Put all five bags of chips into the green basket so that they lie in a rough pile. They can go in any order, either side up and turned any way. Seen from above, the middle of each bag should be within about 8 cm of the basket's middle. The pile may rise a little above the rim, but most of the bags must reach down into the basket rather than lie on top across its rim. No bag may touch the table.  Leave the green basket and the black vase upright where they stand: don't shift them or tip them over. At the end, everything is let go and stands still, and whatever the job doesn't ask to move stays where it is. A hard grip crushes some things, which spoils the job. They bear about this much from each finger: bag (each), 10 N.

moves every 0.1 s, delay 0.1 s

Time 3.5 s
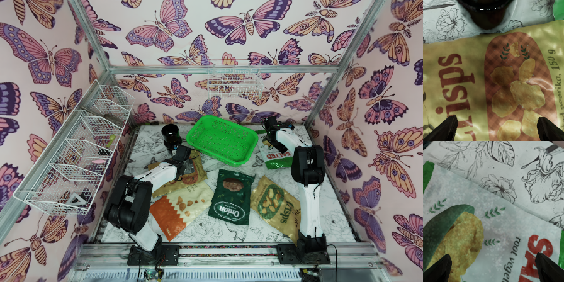C551 R599713411551579534557499418089 L456709370487584553597500524079

R498523501
R498520500
R499517500
R499513500
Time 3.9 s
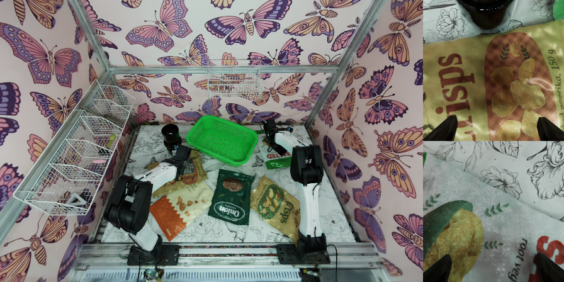C551 R599718412551578535557499418089 L456709370487584553597500524079

R499511499
R499510498
R499509498
R499508498500499500495
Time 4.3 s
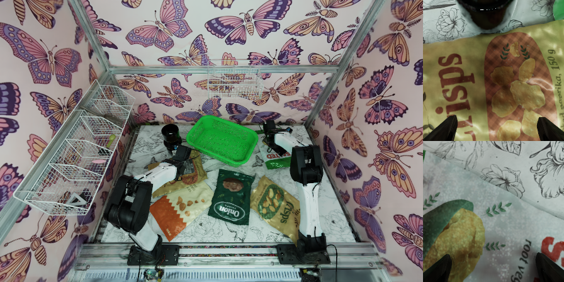C551 R598719412551578535557500418089 L456709370487584553597500524079

R499508498500499500495
R499508497499499500495
R499504498499499500495
R499501500500499500495
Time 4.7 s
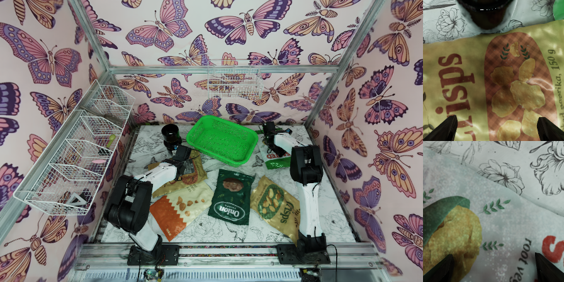C551 R598721412551578535557500418081 L456709370487584553597500524079

R499501500500499500495
R499501500500499500495
R499500500500499500495
R499500499499499500495
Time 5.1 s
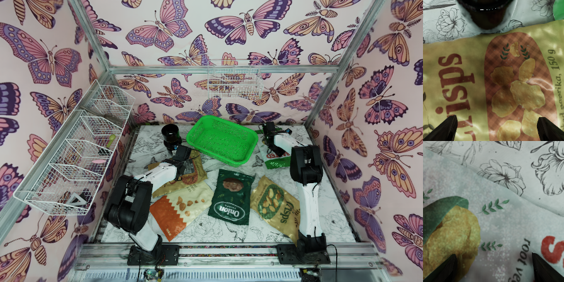C551 R598721412552578536557500418076 L456709370487584553597500524079

R499500499499499500495
R499500499499499500495
R499500499499499500508
hold
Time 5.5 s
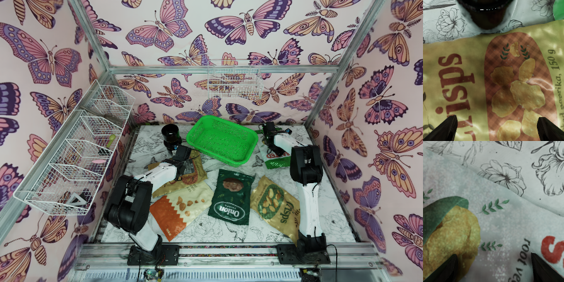C551 R598721412552578536557500418075 L456709370487584553597500524079

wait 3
R500487499
R500475499
R499455499
R500438500
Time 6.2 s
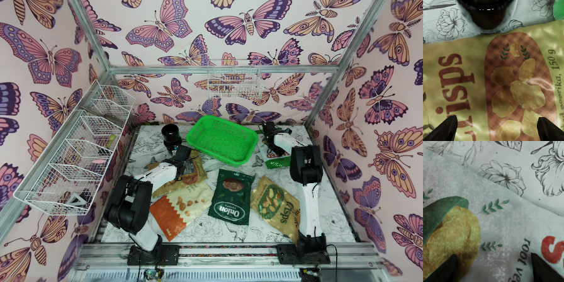C551 R598720411552579534558497419075 L456709370487584553597500524079

R500428502503501501500
R501423503505501502500
R502441500504501502500
R502462497503501502500
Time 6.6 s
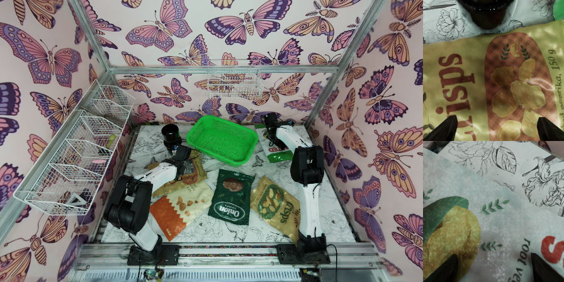C551 R598703413551578535559498419075 L456709370487584553597500524079

R502479496
R502484499502502501500
R502483501504502501500
R502482503505502502500
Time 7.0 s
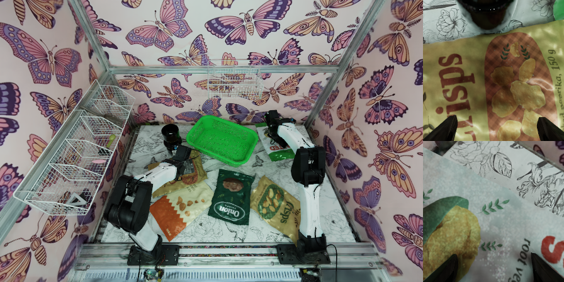C551 R598702411551579533559495419075 L456709370487584553597500524079

R501483504505502502500
R501483504505502501500
R501486503505502501500
R502492501503501501500
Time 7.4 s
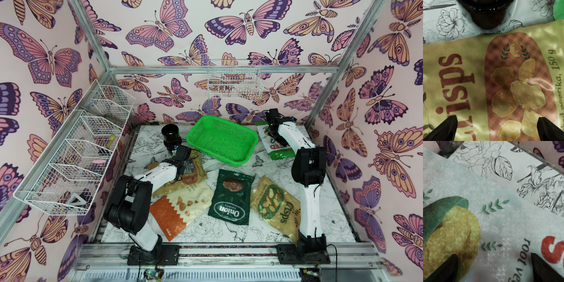C551 R598698412551579535559499419075 L456709370487584553597500524079

R502499501
R501504500
R499507500
R499507500
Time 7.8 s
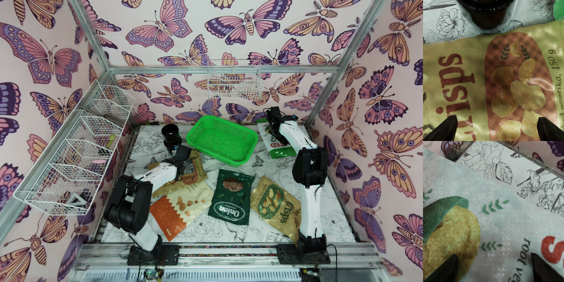C551 R598696412551578537558500419075 L456709370487584553597500524079

R500506500
R500505500
R500504500
R500504500
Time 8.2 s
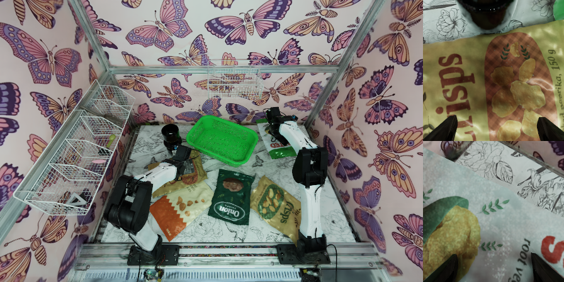C551 R598696412550578537558501419075 L456709370487584553597500524079

R500504500
R500503500
R500503500
R502492499 L497508501
R503481497 L495515502500500501500
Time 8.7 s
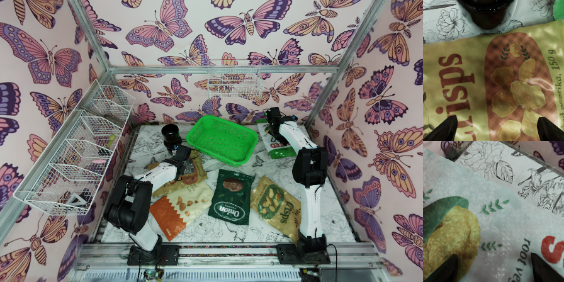C551 R598697412550578537558501419075 L456709370487584553597500524079

R491474498499499499500 L494522502
R480469499500497499500 L494526499
R458476501499488499500 L493525497
R437491500497479499500 L494521498
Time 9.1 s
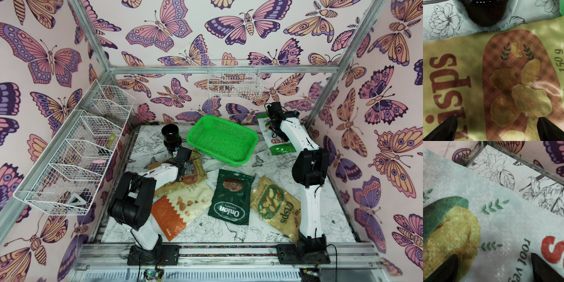C551 R593686414548577542561505421075 L456715371486584553597501524079

R423501501496471498500 L496517498
R418500505499466499500 L496515498
R418496508502464500500 L497513496
R418488512507463502500 L496511496
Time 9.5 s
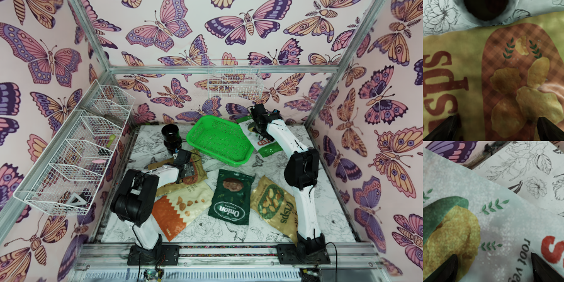C551 R571690413537579549580500439075 L456718371486583554597500524079

R416479515511463503500 L496509495
R414475516513462504500 L496508494
R414475517514463504500 L496508494498500500495
R415478515514464504500 L496508493497500501495
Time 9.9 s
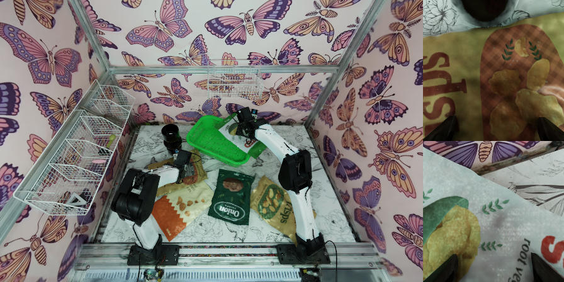C551 R542689416511576564597506477075 L455719372487583554597500524077

R426485514511474503500 L497507494498500500495
R435492514509482502500 L499504496499500500495
R453510513504490500500 L499503497499500500495
R468529507499494498500 L500500500500500500495
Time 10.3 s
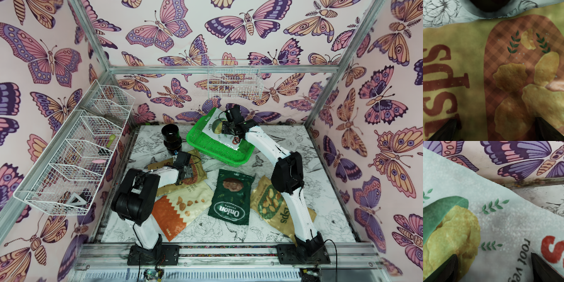C551 R521685420494569572599510499075 L455720370486584553597501525070

R485552504494497496500 L500500499499500500495
R494565502492499494500 L500500499499500500495
R496570501492499494500 L500500499499500500495
R497571501493499495500 L500500499499500500495
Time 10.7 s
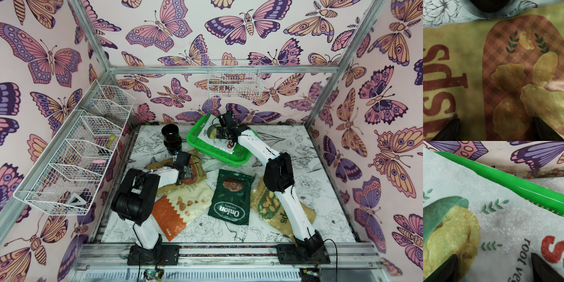C551 R518701420496574567600506500075 L455720370486584553597501525067

R497560501494499496500 L500500499499500500495
R496547502496499497500 L500500499499500500508
R496527503499499499514
R495510505501499501506
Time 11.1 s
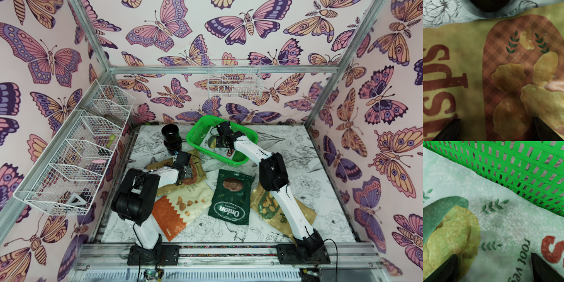C551 R519718419500580560600501500080 L454721370486584553597501525066

R495501506503499501500
R495501504
R496502504
R497503503
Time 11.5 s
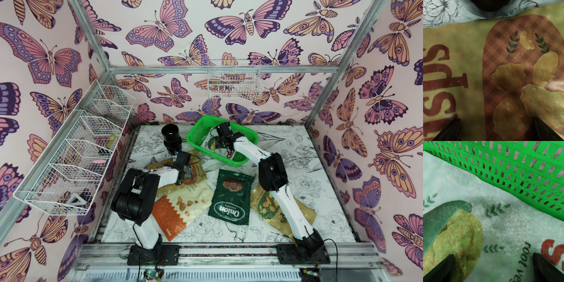C551 R518718420499579562600502500081 L454720370486584553597501525066

R497503502
R498504501
R498504500
R498503500
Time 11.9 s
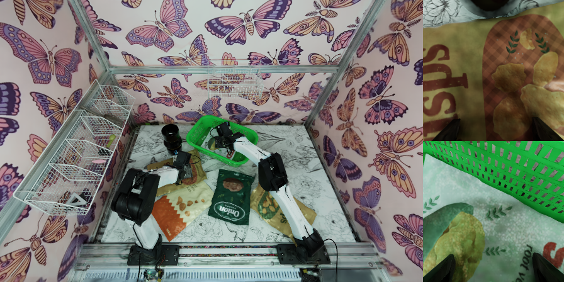C551 R518718420499578562600502500081 L454720370486584552597501525066

hold
hold
hold
hold
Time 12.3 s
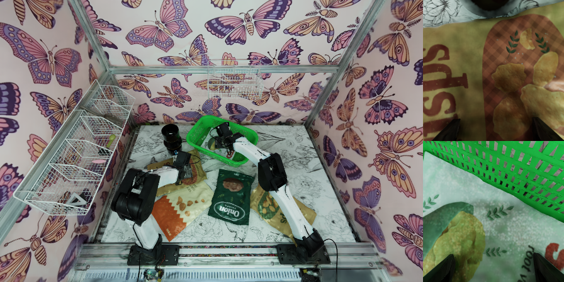C551 R517719421498578563600502500081 L454720370486584552597501525066

R500484497 L501489499
R500468495 L501478497
R501446484 L501469488
R503427473 L501462480
R506412463500504500495 L502455476504500499500
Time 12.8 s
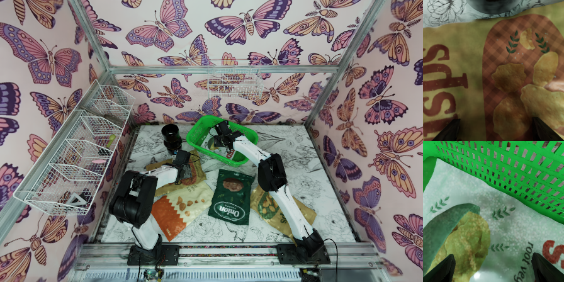C551 R516712418498579561600501502081 L454715367485585550597503524066

R508398459503507501495 L503455471504500499500
R512407453503510501495 L502457470
R516422447503511500495 L499460471
R519447436501511499495 L497474480
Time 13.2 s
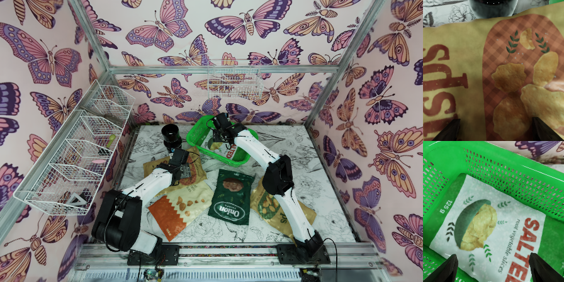C551 R513685406498576564600503499073 L455701359488585552597500523066

R521466429501512498495 L497482492501498502500
R521488427502512498495 L498489499502498502500
R519500430504513500495 L499491502504498501500
R518515434506514501495 L500489505505498501500
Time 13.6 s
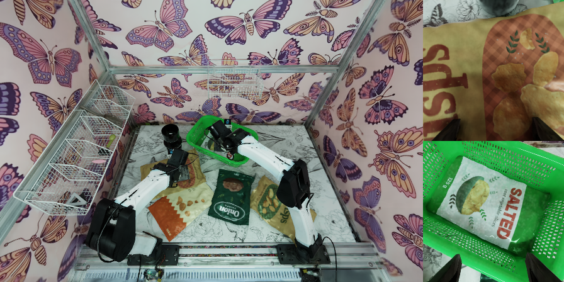C551 R516682384505578562600498494067 L454699355487586549597502523066

R515523438508515503495 L500489507506498500500
R514530441509515504495 L500489507505498500500
R513533444510516505495 L500490506505499500500
R512529452510515506495 L501492505504499500500
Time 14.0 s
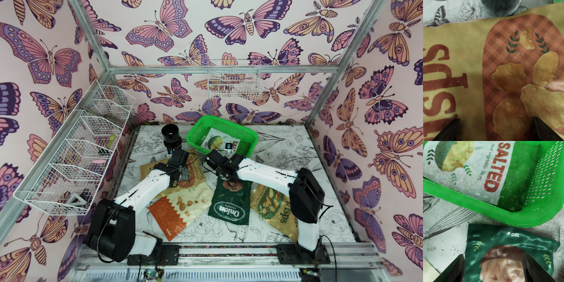C551 R518699357514578561599493486059 L454698356485585550597502524066

R512525459510515506495 L501496503
R513514472510513506500 L501498502
R514506481509511505500 L501500502
R513498492508509504500
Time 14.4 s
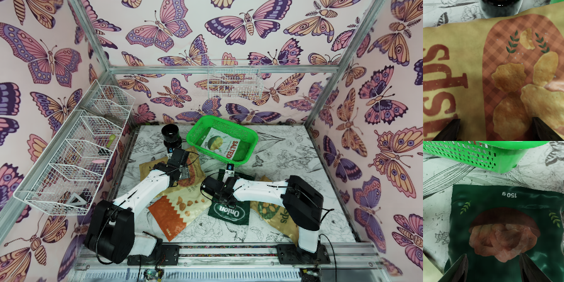C551 R519709345517576563598495479055 L454697356485584552597502525066

R511494497506507503500
R510491500505505502500
R510492500504504500500
R511492499504503499500
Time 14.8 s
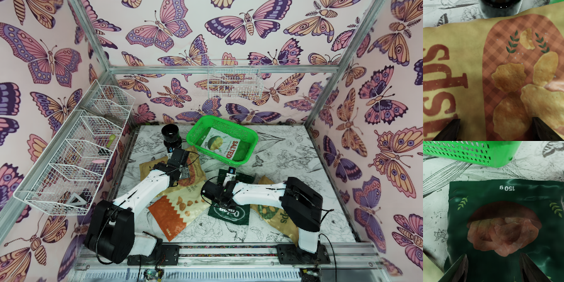C551 R519710343517574565597500475055 L454697357485584553597501525066

R512493499503503498500
R512493500503503498500
R513493500503503498500
R513493500503503498500
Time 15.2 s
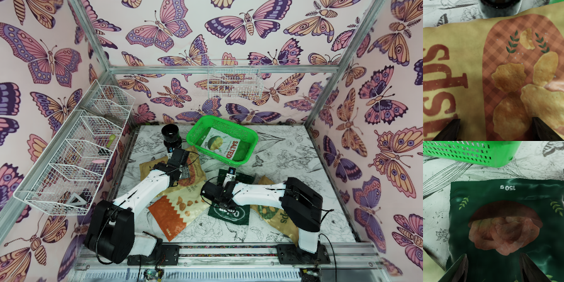C551 R518710343516574565597501475055 L454697357485584553597501525066

R513493500503503498500
R511493500502502498500
R508493500
R506494500
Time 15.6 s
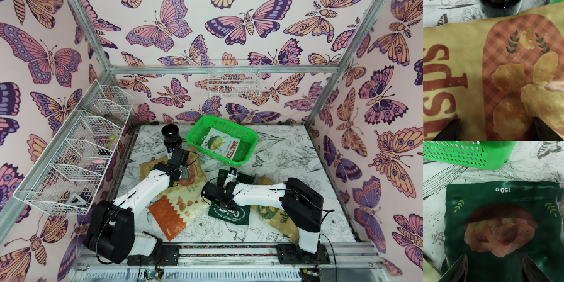C551 R520709343518573566596500473055 L454696357485584553597501525066

R504497500
R503500500
hold
hold
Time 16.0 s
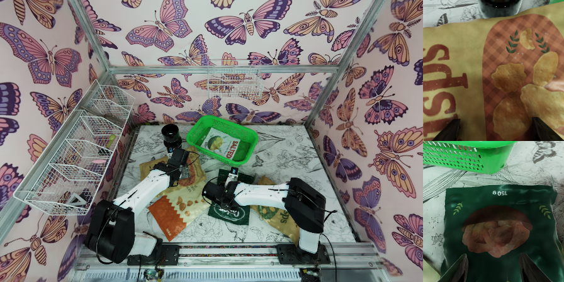C551 R521708343519572567596500473055 L454697357485584552597501525066

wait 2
R505505497 L506486505500504499500
R511509493 L512473511500507500500
R515512491 L522453518500514500500
R512510493 L528445519498520500500
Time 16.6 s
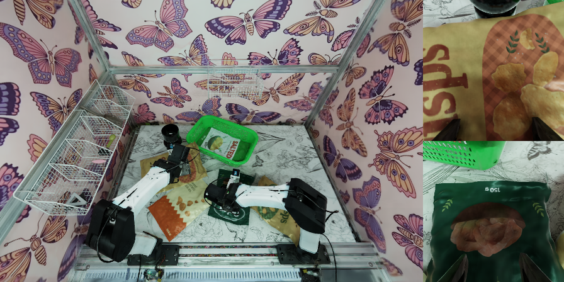C551 R526711341522573565596496473055 L458687362488582557598499522066

R505511497501500504500 L531447518496523501500
R499514500501500504500 L533454517494524503500
R495515501501500504500 L537469517493524504500
R494516502501500504500 L540480519493523504500
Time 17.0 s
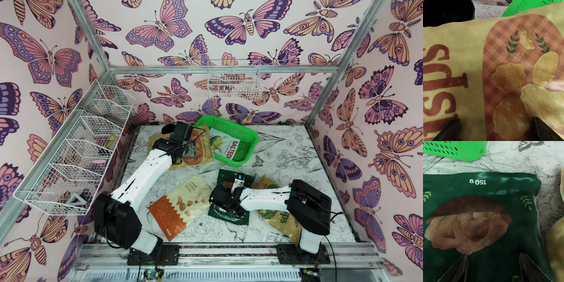C551 R529714339521572566596497473055 L469666374500579562600498502066

R494517501 L543495523493523503500
R495518501 L546503527495523503500
R495516501 L550516533496524502500
R496514501 L554525536498525501500
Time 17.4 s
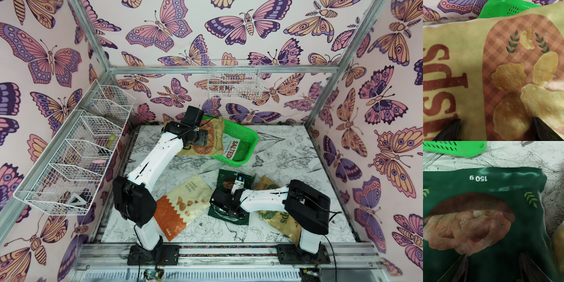C551 R529717339520572566596499472055 L483664385511580559598500483066

R496511501 L557533541500526501500
R497510500 L560536545503527500500
R498510500499500500495 L562533548505527499500
R499510500499500499495 L561530548506526498500
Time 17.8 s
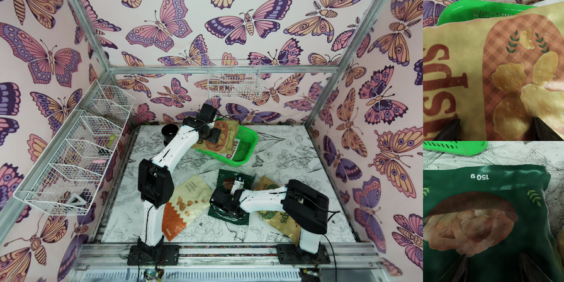C551 R528718340519572567596500472053 L500677400521581554592502461066

R499508500499500499495 L552529539505520498500
R499505500499499500495 L542531529503514498500
R499501500499499501495 L526543514499509500500
R499500500499500501495 L516553507496506501500
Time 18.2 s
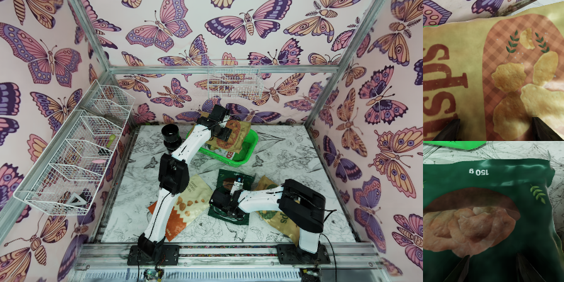C551 R528720340519572566596499472046 L514688411529579554586503449066

R499500499499499500495 L508561502494505501500
R499500499499499500495 L505567501494504501500
R499500499499499500495 L504561499494504501500
R499500499499500500495 L504549500496504501500
